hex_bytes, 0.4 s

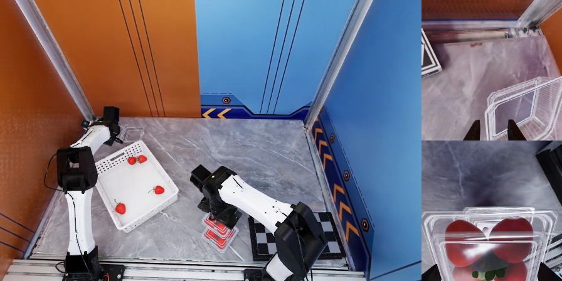R 23 805 316, 3 100 -2, 81 -4 -58, 90. L -514 856 740, -53 72 46, 29 -36 89, 27. Camera 920, -1 77 64, 100 1 0

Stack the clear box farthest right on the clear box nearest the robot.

7898A988C7FB7FF8211648057FC80B800800800B94
